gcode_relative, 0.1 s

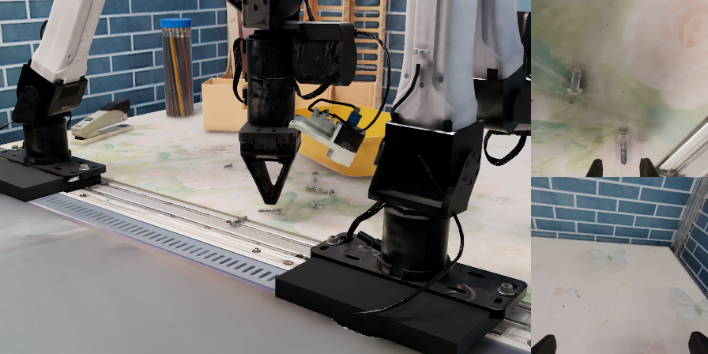R 367 -331 123, 98 -11 -19, -8 -99 15, 94. L 86 -63 30, 0 -1 -100, -86 -50 0, 24. Camera -539 -562 296, 74 60 -30, 63 -78 0

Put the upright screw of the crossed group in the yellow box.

T2 G91 G1 X-0.3 Y0.5 Z-2.9 A0.0 B0.0 C0.0 S24.9
